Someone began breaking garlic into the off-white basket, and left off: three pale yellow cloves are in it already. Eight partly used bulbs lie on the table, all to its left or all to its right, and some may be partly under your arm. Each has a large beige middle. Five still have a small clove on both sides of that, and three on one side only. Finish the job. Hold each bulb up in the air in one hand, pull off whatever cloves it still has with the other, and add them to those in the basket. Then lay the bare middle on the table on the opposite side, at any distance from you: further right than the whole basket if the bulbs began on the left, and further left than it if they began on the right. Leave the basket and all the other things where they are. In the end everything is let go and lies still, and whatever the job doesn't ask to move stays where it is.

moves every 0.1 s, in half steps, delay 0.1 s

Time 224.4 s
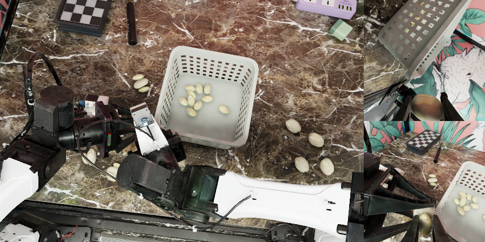C571 R481681310468552579592499538017 L480684313591536522518420558037

R534454447 L496500515508534481490
R541448444 L494494515510522487490
R558464477494514499490 L504478501513518488490
R573484507485524496490 L506478501511512493490
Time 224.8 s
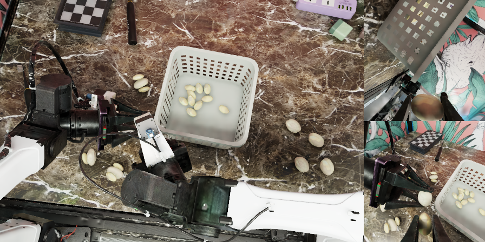C571 R484675303466552578592500540017 L479687315595530512519419556037

R579498536481528496490 L503486506505506495490
R573498555482528500490 L501492508
R566500562480526504490 L501492510
R541494537485514506490 L499494508
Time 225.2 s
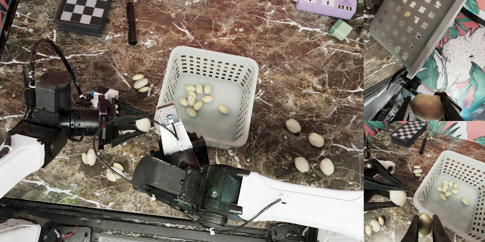C571 R495678310480560578596498527017 L479685315596527509519417553037

R534498534485512506490 L499496506
R537498540485512506490
R545502553485516506490
R535496542489512505490 L500504498
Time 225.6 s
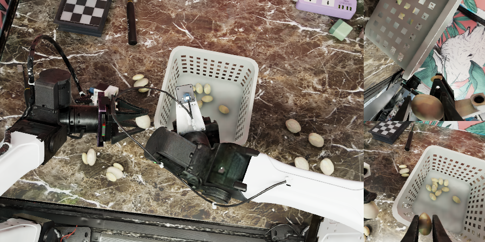C571 R503681318487566574598499517017 L479684316596527509518416552037

R529500539488510503490 L509506479507498505490
R530506543486510502490 L519506459517498510490
R535514554484514502490 L525508444526496513490
R528508543488510499490 L519506457522494511490
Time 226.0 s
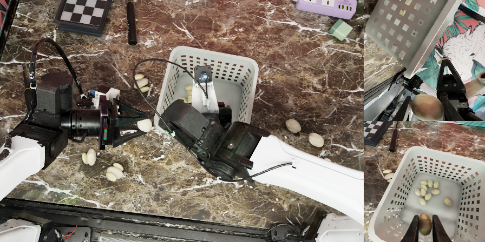C571 R510683326494570571600501507017 L481684312596528509521415548037

R518520534488508499490 L521510459524490511490
R518528534488510499490 L526516452524488513490
R522540546486514500490 L534518433526490515490
R519528540490512501490 L523510455522488511490
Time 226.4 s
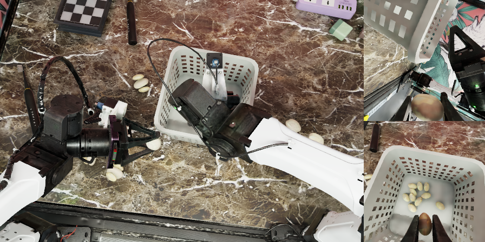C571 R518690333503576565600498497017 L487685300594533510527410535037

R508532533492512503490 L522510467524484511490
R497538527495514505490 L526518465524482513490
R498556531493518505490 L535520445526484517490
R497544527495516505490 L522514467522482511490
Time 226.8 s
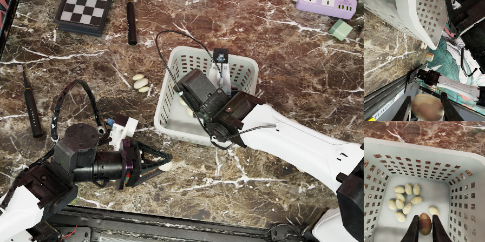C571 R521698337509579561600496492017 L492686291593536512532409524037

R495538523499512506490 L526514483524478513490
R488532520503508508490 L533522490524476515490
R488544518503506508490 L551522473528480517490
R493542511501504506490 L537508489523480509490
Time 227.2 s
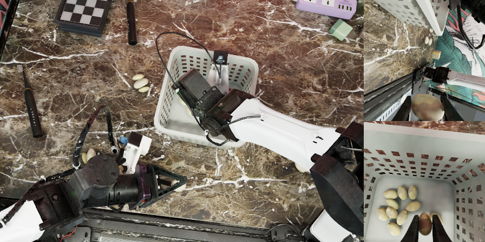C571 R521706340512580558599495486017 L499689281590542515540409513037

R499538506 L547490508529478504490
R497526504 L561476517532478502490
R495524507 L581478504535484504490
R497522504 L561478504528486501490
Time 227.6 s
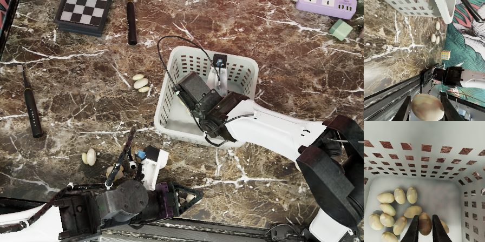C571 R521712341512580559599497485017 L508692275585549520549413504037

R498518500 L560480511528484501490
R498510500 L564482510531486504490
R500506498 L579486504533488508490
R500506498 L561486503529492504490
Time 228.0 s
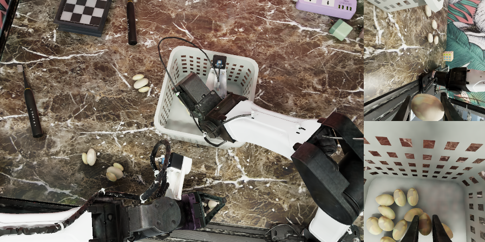C571 R520713342511580559599498485017 L521692273582551527554416492037

R501506496498502500514 L557488507529490506490
R501506496498502500514 L561494506530492510490
R501504496498502500512 L577498501532492514490
R502504498 L554502497526494513490
